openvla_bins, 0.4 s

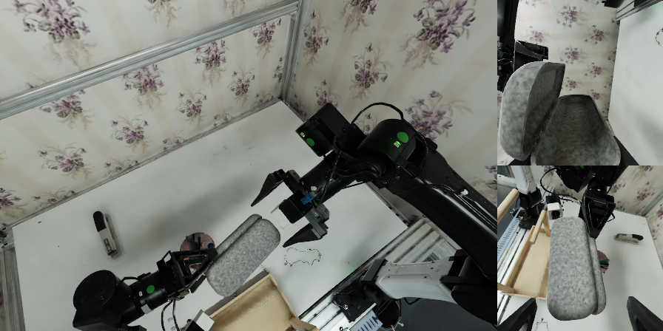R 45 104 430, -72 65 26, -61 -76 21, 89. L -75 187 461, 87 -38 33, -8 54 84, 65. Camera 757, 0 -52 -86

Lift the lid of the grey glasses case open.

107 96 117 130 146 151 239 128 128 127 127 128 126 66
